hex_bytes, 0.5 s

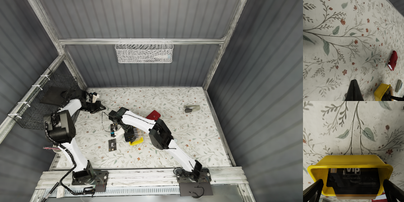R -145 826 375, 12 99 2, -29 1 96, 95. L -367 787 566, 55 73 40, 80 -60 0, 0. Camera 886, 0 78 63, 100 1 0

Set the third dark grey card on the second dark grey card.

8048038048017FD7EF000800800800800800800FFF
